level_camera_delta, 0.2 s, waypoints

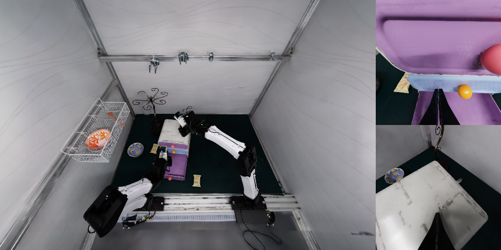R -48 663 514, -53 68 51, 69 0 72, 0. L -145 786 400, 10 32 94, 99 0 -10, 0. Camera 903, 0 77 64, 100 0 0

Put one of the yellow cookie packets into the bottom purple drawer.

R499509501499500498500 L492503474491508503500
